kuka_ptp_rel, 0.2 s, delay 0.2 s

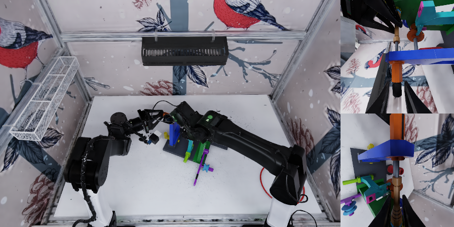R joints 51 106 101 -54 36 -33, 364 -21 235, 71 -5 -71, 67 -28 69, 23. L joints -6 106 49 67 57 84, 420 110 230, 43 -90 7, 8 -5 -100, 30. Camera -126 71 876, 65 0 -76, -1 -100 0

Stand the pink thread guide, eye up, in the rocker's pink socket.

R: PTP_REL {A1 1.47, A2 -0.43, A3 2.02, A4 -3.38, A5 0.70, A6 1.91}
R: GRIP(24.1)
L: PTP_REL {A1 2.36, A2 -1.33, A3 -1.95, A4 1.05, A5 2.05, A6 -0.77}
L: GRIP(30.2)
